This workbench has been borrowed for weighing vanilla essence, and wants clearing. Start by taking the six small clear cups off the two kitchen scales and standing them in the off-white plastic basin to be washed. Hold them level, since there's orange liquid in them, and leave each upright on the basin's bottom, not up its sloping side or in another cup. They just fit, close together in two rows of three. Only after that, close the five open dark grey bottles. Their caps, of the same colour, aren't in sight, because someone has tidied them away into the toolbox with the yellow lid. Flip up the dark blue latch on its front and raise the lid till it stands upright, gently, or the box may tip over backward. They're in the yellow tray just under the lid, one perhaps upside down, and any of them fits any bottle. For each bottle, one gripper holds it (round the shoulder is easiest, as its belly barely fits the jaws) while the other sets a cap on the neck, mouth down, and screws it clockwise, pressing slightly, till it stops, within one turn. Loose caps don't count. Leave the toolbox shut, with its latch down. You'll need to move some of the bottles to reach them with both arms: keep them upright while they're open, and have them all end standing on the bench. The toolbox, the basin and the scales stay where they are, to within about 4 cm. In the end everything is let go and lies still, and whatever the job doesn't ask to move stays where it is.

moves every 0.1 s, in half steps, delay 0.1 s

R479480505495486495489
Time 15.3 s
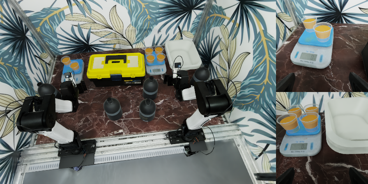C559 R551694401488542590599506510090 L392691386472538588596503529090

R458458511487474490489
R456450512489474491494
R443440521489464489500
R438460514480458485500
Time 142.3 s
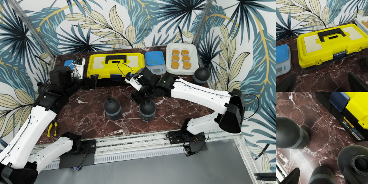C559 R492669349451581532558502582072 L435643365524546585596499473086

R403400485529478542500
R394402476527474542500
R405396486527478542500
R410388494526480546500
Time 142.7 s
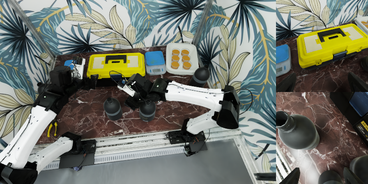C559 R483672341448581526547502588072 L435643365524546585596499473086

R411382499526482548500
R421378506526486548500
R421376504524486548500 L500502498
R430372511524490548500
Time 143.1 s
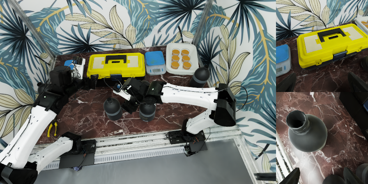C559 R480674339446581524542501591072 L435643365524546585596499473086

R434372514524492548500
R432374511522492547500
R429376507522490547500
R425376504522488547500
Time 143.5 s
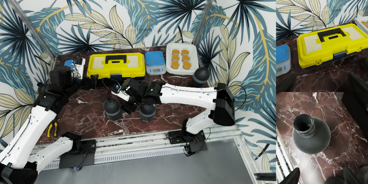C559 R478673337445580523540501592072 L435643365524546585596499473086

R427376505522488547500
R427374507522490547500
R427374507520490547500
R427374505520490547500
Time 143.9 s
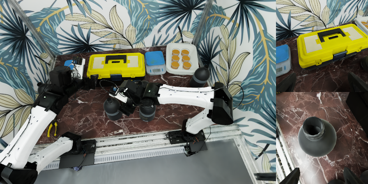C559 R475674335444580521536501593072 L435643365524546586596499473086

R432376507520490547500
R438374512520492549500
R440374514520494549500
R442376515520494547500
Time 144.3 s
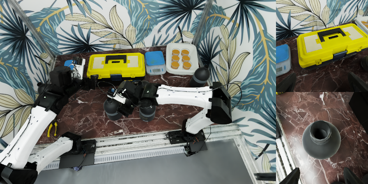C559 R474674335443580520534501594072 L435643365524546585596499473086

R444376515520496547500
R446378515518496547500
R450384516518496545500
R460402513515498538500
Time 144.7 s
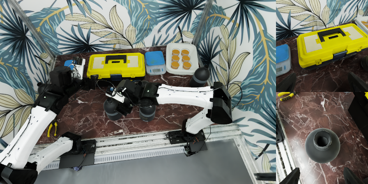C559 R470667335436574522533500594072 L435643365524546585596499473086

R470434510511498528500
R479464507506500517500
R485488504503500508500
R492496503
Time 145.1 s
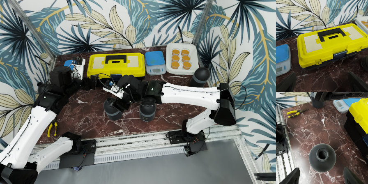C559 R467659336428565524532500595072 L435643365524546585596499473086

R496502501
R498506500
R500508500
R502508500
